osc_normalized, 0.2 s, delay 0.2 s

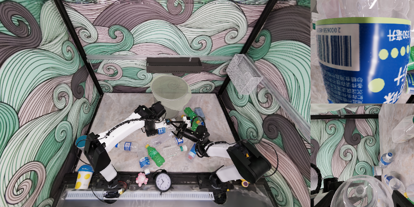R 280 -49 184, 49 87 -3, -2 -2 -100, 76. L 244 75 187, 20 -8 -98, -95 -26 -17, 29. Camera -129 54 890, 65 0 -76, 0 -100 0

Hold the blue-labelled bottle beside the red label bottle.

[-0.002, 0.000, -0.002, 0.000, 0.000, 0.000, 0.60, 0.000, 0.000, 0.000, 0.000, 0.000, 0.000, 1.00]
